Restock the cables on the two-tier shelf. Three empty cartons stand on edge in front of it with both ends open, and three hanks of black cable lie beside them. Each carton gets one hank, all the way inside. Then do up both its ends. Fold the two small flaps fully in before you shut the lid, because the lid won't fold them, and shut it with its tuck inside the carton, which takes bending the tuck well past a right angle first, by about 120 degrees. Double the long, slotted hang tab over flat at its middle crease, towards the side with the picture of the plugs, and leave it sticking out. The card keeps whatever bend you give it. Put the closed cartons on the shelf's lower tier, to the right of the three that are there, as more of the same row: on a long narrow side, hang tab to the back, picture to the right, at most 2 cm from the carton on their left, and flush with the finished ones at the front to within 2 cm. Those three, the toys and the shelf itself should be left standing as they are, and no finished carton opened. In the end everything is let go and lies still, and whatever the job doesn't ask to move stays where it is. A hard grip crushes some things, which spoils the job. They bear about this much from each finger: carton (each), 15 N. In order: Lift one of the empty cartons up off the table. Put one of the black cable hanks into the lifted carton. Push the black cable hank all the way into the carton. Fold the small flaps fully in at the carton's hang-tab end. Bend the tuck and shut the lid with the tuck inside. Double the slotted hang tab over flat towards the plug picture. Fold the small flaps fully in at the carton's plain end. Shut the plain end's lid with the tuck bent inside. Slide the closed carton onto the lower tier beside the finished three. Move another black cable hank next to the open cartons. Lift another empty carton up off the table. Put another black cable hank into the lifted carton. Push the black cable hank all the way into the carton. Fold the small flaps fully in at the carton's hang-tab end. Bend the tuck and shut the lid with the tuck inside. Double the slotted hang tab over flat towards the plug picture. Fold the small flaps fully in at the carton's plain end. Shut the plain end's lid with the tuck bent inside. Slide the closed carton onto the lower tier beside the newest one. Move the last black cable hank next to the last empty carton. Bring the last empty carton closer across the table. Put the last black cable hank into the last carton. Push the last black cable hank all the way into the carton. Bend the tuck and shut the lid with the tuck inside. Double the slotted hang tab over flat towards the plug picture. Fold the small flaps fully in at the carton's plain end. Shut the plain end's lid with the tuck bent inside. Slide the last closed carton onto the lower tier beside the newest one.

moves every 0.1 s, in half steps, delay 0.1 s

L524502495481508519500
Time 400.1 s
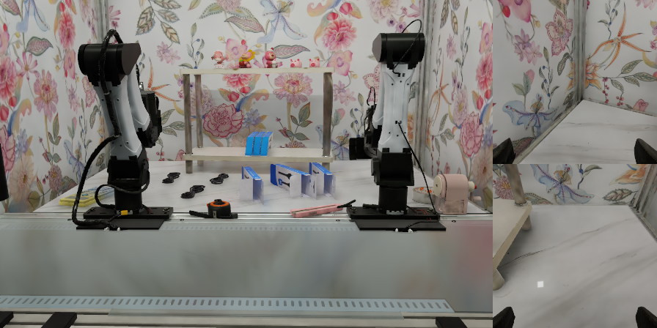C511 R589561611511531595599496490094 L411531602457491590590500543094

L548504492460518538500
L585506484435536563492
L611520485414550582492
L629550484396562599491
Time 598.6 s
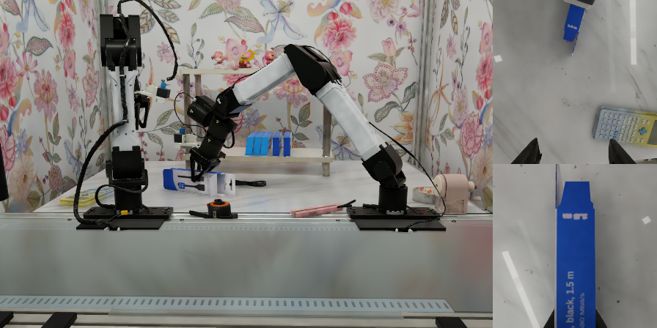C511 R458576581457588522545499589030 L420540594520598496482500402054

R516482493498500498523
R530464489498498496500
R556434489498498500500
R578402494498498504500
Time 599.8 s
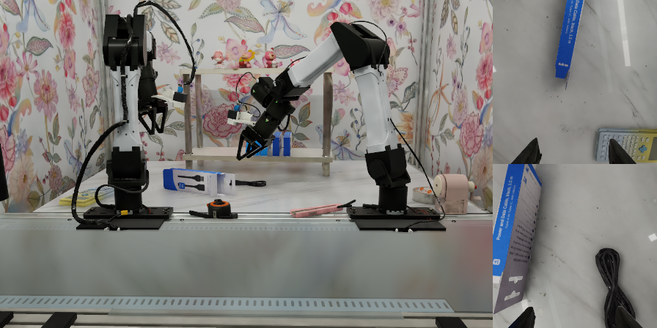C511 R497562592440578516534507594062 L439543589519598489470495405054

R586498532519470519500 L623536470508518498500
R563500519517476513500 L613560479508520498500
R530492503514480507500 L574562491510514496500
R509492488508484506500 L544550506512510495500
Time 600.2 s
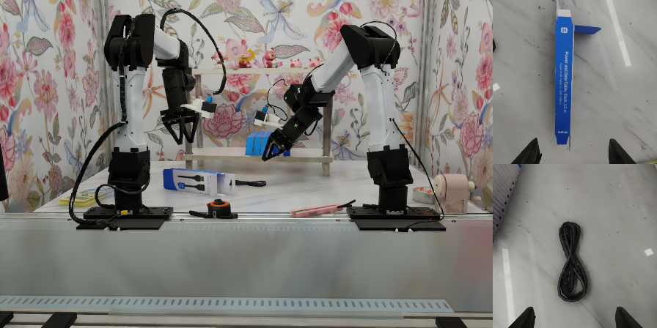C511 R510563599434573517527502596062 L458553581516598485455493411054

R503494484504488504500 L521524517514502495500
R505496484502492504500 L509506520512498495500
R505496486500494502500 L505496514510498498500
R505496486 L502496508506498498500
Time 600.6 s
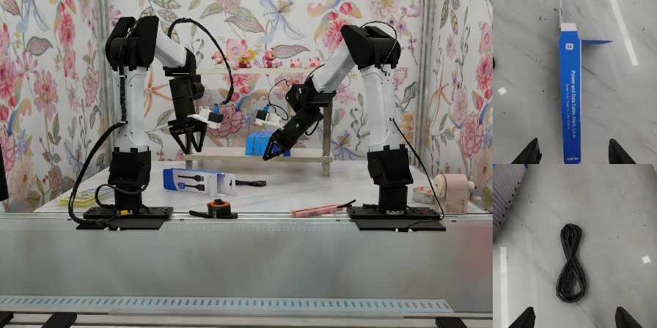C511 R510563599433572516524501597062 L460556582517598488453497412054

R505494488 L502494504
R506494490 L500494502
R504494492 L500494502
R504498496 L500494500
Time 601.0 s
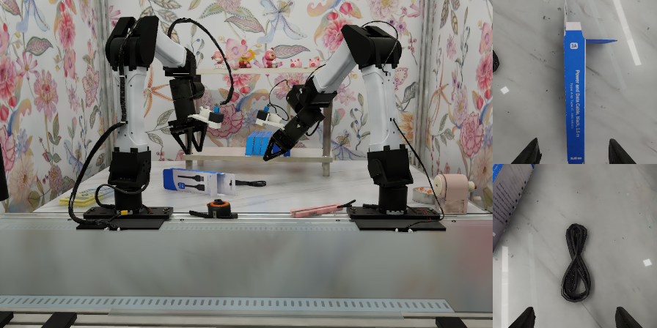C511 R510562597431571515521500598062 L460556583517598489454498411054

R504502498 L500494500
R504504498 L500496500
hold
hold
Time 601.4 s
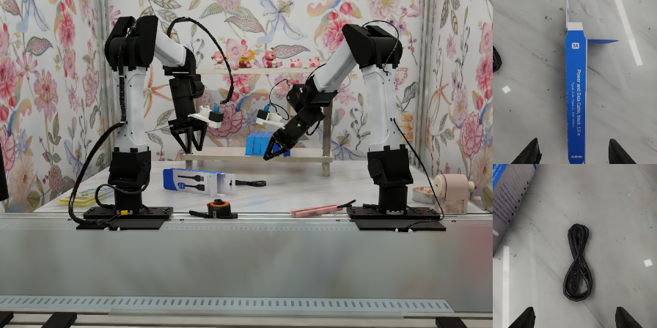C511 R510562597432571514521501598062 L460556583518598490454499411054

hold
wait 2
R489512513504502502500 L502522496
R477524523508504504500 L504542494500498500500
R469542525508504504500 L508564492
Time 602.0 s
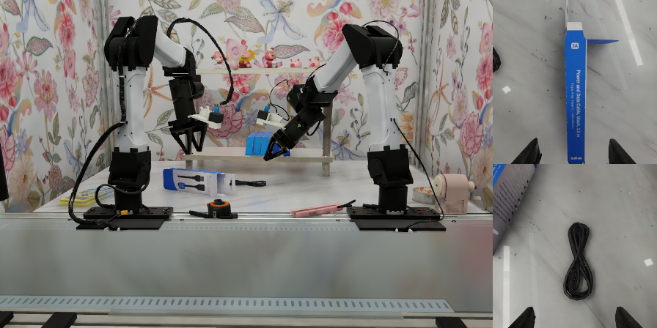C511 R510562597431571515522501598062 L460557583518598490454499411054

R467560528506504502500 L514572499
R469576519 L522574505506498498489
R473578517 L524578509506498498489
R481578513502504500500 L521562513506500498491
